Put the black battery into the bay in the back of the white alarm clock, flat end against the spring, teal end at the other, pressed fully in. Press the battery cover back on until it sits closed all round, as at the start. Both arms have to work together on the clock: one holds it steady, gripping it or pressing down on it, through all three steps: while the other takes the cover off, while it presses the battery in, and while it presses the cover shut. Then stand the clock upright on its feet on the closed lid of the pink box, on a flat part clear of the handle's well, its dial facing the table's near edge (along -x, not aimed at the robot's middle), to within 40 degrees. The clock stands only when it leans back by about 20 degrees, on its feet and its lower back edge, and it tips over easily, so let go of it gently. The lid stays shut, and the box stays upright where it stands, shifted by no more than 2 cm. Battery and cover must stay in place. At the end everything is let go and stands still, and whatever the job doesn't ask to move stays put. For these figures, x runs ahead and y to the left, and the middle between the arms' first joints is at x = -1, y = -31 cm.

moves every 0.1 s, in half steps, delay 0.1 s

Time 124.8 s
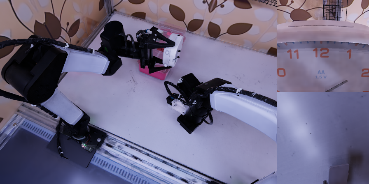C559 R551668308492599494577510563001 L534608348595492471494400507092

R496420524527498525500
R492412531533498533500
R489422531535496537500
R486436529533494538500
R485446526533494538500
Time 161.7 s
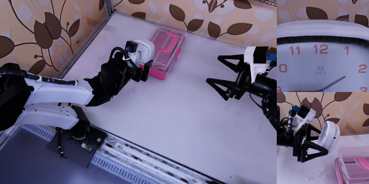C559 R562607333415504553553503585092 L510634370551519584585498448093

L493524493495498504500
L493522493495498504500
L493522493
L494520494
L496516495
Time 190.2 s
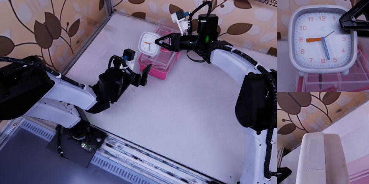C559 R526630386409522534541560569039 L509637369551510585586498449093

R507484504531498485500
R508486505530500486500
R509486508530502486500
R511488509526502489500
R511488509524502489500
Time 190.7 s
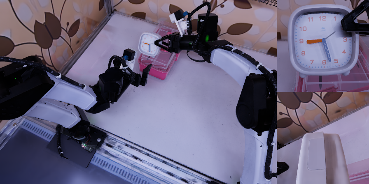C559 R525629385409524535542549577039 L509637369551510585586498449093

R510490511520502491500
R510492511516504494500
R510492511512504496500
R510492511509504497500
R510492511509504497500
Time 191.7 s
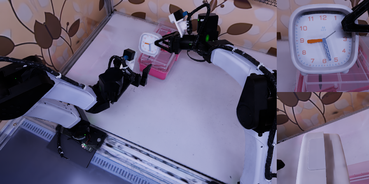C559 R526629386410524536544542580039 L509637369551510585586498449093

R501494503
R501494503
R499494502
R500494500
R498494499
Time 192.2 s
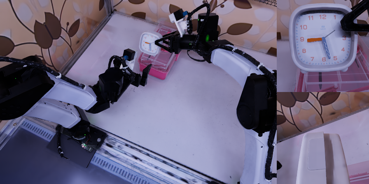C559 R526629386411525538545541580039 L509637369551510585586498449093

R498494499
R500494500
R500494500
R498494499
R498494499
R500494500
R500494500
R499494502
R499494502
R500494500
R500496500
R500496500
hold
R500498500
R500500500
R502502501
hold
R501504503503500502500
R501506503
R501508503
R502510501
R503512499
R503514499
R503514499
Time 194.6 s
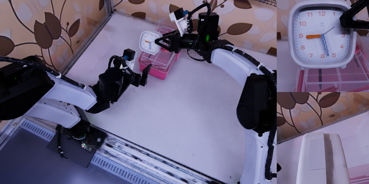C559 R526628387411523538545540580039 L509637369551510585586498449093

R501514498
R501512498
R501508498
R500506500
R500506500
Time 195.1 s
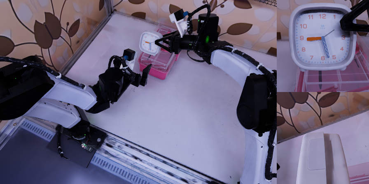C559 R526629387411523538545539580039 L509637369551510585586498449093

R500504500
R498504499
R498504499
R498504499
R498504499
R498504499
R498504499
R498504499
R498504499
R498504499
R498504499
R498504499
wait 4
R500502500501500498500
R499502502503500495500
R499504502
R499506502
R499506502
R499508502
R501508503
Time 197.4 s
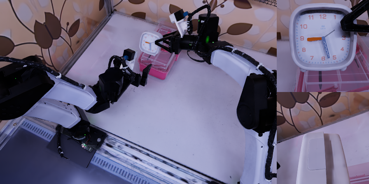C559 R526629386410523538544539581039 L509637369551510585586498449093

R501508503
R501508503
R499508502
R501508503
R502508504
R502508504
R502508504
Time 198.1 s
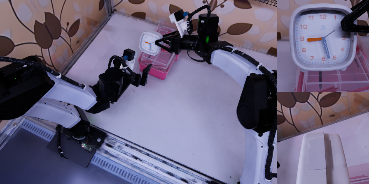C559 R526629386410523538544537582039 L509637369551510585586498449093

R502508504
R502506504
R502508501
R502506501
R502506501
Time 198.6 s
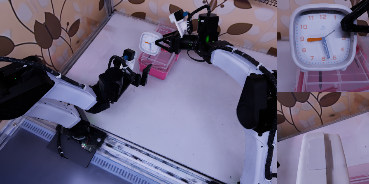C559 R526629387410523538544537582039 L509637369551510585586498449093

R502506501
R502506501
R502506501
R502506501
R502506501
R502506501
R502506501
R502506501
R502506501
R502506501
R502506501
R502506501
R500504500
R500502500
R501502498497500501508
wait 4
R499502497498500499514
hold
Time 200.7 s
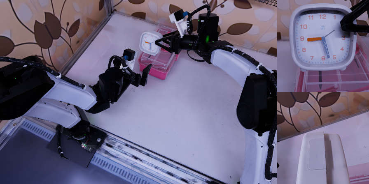C559 R527630387412525540546538580044 L509637369551510585586498449093

R496494495501496503495
R493476496507494504490
R492466495510492507492
R493468496510492507500
R493468496510494507500
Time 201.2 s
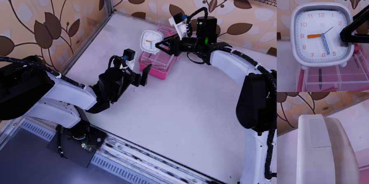C559 R527634387413528540548540578042 L509637369551510585586498449093

R493470496509494504500
R495474497508496503500
R498478499506498502500
R500480500
R500482500
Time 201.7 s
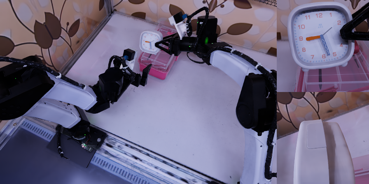C559 R527632387411525538545539580039 L509637369551510585586498449093

R500484500
R502486501
R502486501
R502486501
R500486500
R502486501
R502486501
R502488501
R500494500
hold
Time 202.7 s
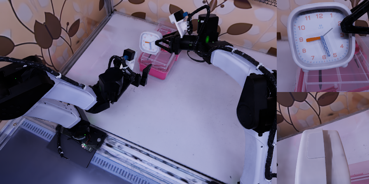C559 R526629387411524539545537581039 L509637369551510585586498449093

R502510501
R502510501
R502510501
R500510500
R502510501
R502510501
R500510500
R500508500
R500508500
R500508500
R500508500
R500508500
R500508500
R500508500
R500508500
R500508500
R500506500
R500506500
R500506500
R500506500
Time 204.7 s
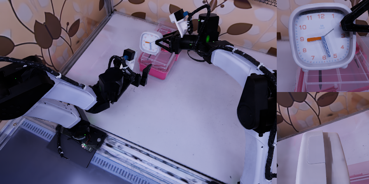C559 R527629387411524539546537581039 L509637369551510585586498449093

R500504500
R500506500
R500504500
R500504500
R500504500
R500504500
R500504500
R500504500
R500506500
R500506500
R500508500
R500508500
R498508499
R498508499
R500510500
R500508500
R500506500
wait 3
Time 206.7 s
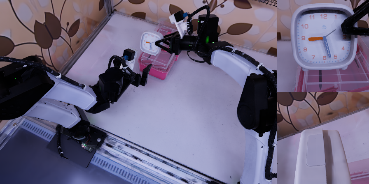C559 R527630387411525539546538581039 L509637369551510585586498449093

hold
hold
R500500500500500500506
R500500500500500500506
hold
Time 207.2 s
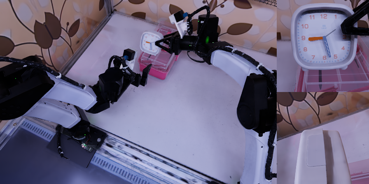C559 R527630387411524539546538581044 L509637369551510585586498449093

hold
hold
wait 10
R500500500500500500512
R500500500500500500512
R500500500500500500506
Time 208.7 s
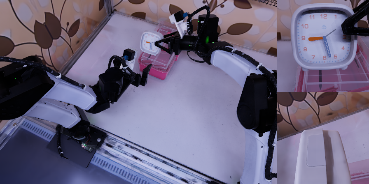C559 R527630387411524539546538581056 L509637369551510585586498449093

hold
hold
hold
R500500500500500500516
R500500500500500500516
R500500500500500500509
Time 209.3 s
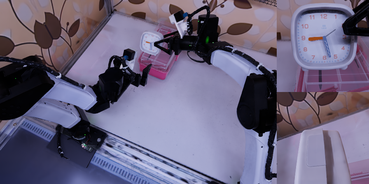C559 R527630387411524539546538581071 L509637369551510585586498449093

hold
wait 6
R510498495
R520494491
R528490487
R536474485
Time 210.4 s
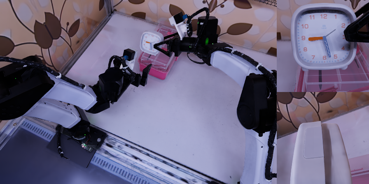C559 R528634386411526538546539580071 L509637369551510585586498449093

R541462481
R539450477505496503500
R544434469508496503500
R546424466509496504500
R547422464509496504500
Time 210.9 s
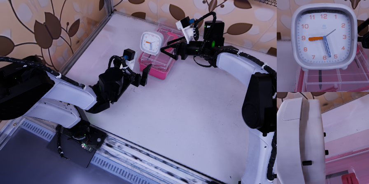C559 R536636384412527539547541578071 L509637369551510585586498449093

R531430470509494504500
R526438471508494503500
R520446470506494502500
R521448471506496502500
R522444474508496503500
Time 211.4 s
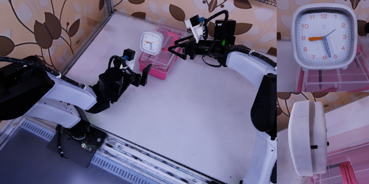C559 R542633382412527539547540579071 L509637369551510585586498449093

R521442475508496503500
R518442476508496503500
R519444474506496502500
R516444475506496502500
R512446477505496503500
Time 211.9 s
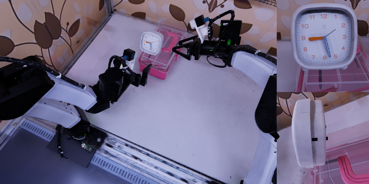C559 R545631380412526539547540579071 L509637369551510585586498449093

R506448480507496504500
R503450481507496504500
R502450482508496503500
R503446485508496503500
R502450487508498503500
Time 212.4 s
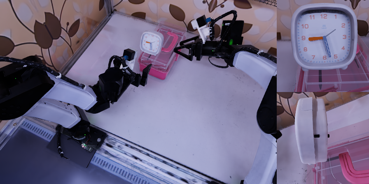C559 R546629379411526538546540580071 L509637369551510585586498449093

R503464492
R502486497
R500504500
R501510503
R501510503
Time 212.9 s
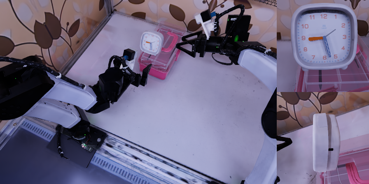C559 R546624378411523538545537581071 L509637369551510585586498449093

R501510503
R501510503
R501510503
R501510503
R501510503
R501510503
R501510503
R501508503
R501508503
R501508503
R501508503
R501508503
R499504502
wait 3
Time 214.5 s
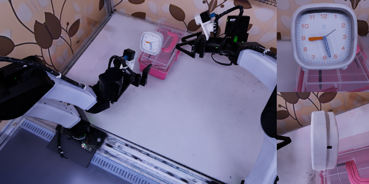C559 R546625378411524538545538581071 L509637369551510585586498449093

hold
hold
hold
hold
hold
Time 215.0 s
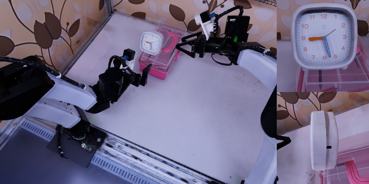C559 R546625378411524538545538581071 L509637369551510585586498449093

hold
hold
hold
hold
hold
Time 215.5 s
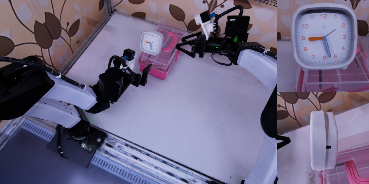C559 R546625378411524539545538581071 L509637369551510585586498449093

done
